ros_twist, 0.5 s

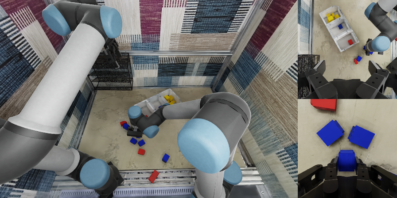R 274 129 23, -1 0 -100, 15 99 0, 30. L 440 199 520, 0 -28 -96, -100 0 0, 85. Camera -106 57 884, 63 -1 -77, -2 -100 -1

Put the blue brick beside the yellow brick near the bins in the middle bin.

right_twist: {linear: {x: 0.011, y: -0.007, z: 0.072}, angular: {x: 0.02, y: -0.01, z: -0.03}}
right_gripper: {position: 0.000}
left_twist: {linear: {x: 0.000, y: 0.000, z: 0.000}, angular: {x: 0.00, y: 0.00, z: 0.00}}
left_gripper: {position: 0.085}
